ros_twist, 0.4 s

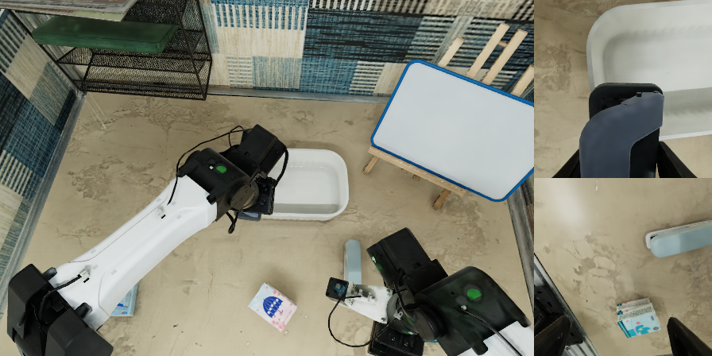R 195 -198 134, 1 1 -100, 96 -26 1, 91. L 403 57 119, 32 -6 -94, -7 -100 4, 56. Camera 145 -3 762, 42 4 -91, 8 -100 -1

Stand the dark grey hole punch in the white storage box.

right_twist: {linear: {x: 0.000, y: 0.000, z: 0.000}, angular: {x: 0.00, y: 0.00, z: 0.00}}
right_gripper: {position: 0.092}
left_twist: {linear: {x: 0.081, y: -0.067, z: -0.010}, angular: {x: -0.03, y: -0.03, z: 0.13}}
left_gripper: {position: 0.015}
